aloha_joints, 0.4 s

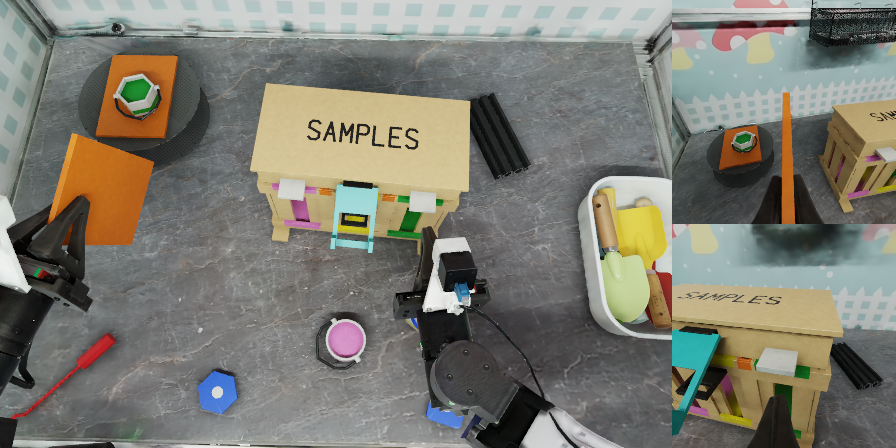R joints 55 79 21 51 46 5, 299 -102 178, 99 12 -8, 12 -99 0, 0. L joints 6 34 33 -6 20 4, 285 275 287, 96 -24 -13, -24 -97 0, 6. Camera 122 1 729, 33 2 -94, 3 -100 -1
[0.098, 0.596, 0.570, -0.110, 0.344, 0.061, 0.07, 0.952, 1.385, 0.371, 0.888, 0.810, 0.093, 0.00]

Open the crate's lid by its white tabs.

[0.098, 0.596, 0.570, -0.113, 0.347, 0.061, 0.00, 0.927, 1.418, 0.388, 0.910, 0.775, 0.085, 0.00]
